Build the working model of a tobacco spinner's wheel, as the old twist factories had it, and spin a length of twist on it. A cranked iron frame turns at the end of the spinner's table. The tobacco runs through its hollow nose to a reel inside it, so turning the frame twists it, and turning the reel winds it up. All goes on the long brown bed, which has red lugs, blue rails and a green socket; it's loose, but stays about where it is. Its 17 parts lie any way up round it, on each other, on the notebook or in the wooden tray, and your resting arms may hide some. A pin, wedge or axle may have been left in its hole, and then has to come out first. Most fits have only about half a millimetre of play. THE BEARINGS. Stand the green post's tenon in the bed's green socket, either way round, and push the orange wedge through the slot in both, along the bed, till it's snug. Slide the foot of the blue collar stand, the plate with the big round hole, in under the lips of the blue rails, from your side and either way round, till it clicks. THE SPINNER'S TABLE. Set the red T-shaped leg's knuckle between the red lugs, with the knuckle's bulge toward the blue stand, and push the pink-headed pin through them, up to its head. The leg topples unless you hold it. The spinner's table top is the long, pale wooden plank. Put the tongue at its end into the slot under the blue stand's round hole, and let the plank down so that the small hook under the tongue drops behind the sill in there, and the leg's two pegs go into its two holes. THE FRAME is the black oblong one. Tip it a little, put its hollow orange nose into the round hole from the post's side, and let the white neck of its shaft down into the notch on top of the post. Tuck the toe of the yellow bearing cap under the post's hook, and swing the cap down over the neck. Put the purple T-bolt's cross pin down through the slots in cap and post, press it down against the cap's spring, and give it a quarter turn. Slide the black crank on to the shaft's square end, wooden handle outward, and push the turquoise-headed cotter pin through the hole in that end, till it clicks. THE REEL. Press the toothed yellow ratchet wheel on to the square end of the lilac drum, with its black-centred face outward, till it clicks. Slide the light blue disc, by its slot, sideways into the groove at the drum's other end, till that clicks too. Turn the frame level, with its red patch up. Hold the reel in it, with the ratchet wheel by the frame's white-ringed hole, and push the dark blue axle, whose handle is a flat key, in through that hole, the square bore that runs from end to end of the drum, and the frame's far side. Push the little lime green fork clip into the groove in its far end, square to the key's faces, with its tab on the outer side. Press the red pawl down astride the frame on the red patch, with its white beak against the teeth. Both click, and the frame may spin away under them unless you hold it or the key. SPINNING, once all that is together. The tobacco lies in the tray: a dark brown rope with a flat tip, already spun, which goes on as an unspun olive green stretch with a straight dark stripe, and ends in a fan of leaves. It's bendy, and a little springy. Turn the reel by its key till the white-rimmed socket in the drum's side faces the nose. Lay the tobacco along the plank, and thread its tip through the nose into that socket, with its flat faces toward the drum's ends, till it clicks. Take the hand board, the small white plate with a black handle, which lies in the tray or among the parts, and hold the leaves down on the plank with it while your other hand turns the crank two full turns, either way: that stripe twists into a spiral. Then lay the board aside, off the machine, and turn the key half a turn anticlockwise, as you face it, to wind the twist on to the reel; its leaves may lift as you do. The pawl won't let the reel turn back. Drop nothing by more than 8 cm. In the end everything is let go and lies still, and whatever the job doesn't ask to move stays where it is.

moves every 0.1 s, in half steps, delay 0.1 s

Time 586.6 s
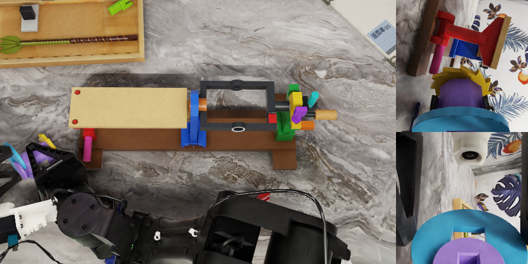C569 R442689314431518570505405529040 L436688309590518541508404525063

R504494500510498488490 L526506462478514496490
R504494500510498488490 L526506462478514496490
R504494500510498488490 L524506463479516495490
R504494500511498490490 L524504463479516495490
R504494500511498490490 L524504463479514495490
R504494500509498491490 L524504463479514495490
R504494500508498489490 L525506465479514495490
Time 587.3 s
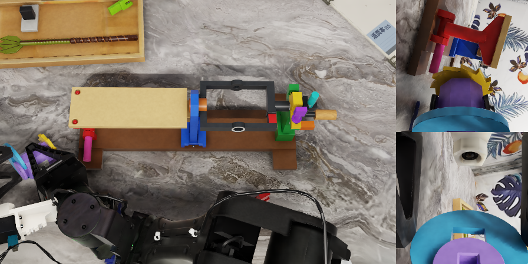C569 R442689314431518570505404529040 L437688309590518541508404525063

R504494500511498490490 L524506463479514495490
R504494503512500492490 L524506463479514495490
R502494504512500492490 L524506463479514495490
R500494504512500492490 L524506463478514496490
R499494507512500492490 L524506463478514496490
R497494508512500492490 L524506463478514496490
R496496509512498492490 L524506463478514496490
R496496509512498492490 L524506463478514496490
R495496512512500492490 L524506463478514496490
R493496513512500492490 L524506463478514496490
R491496514512500492490 L524506463478514496490
R489496514512500492490 L524506463478514496490
R489498514512498492490 L524506463478516496490
R489498514512498492490 L524508463479516498490
R489500514512498492490 L524508463479516498490
R489500514510500493490 L518510469484514499490
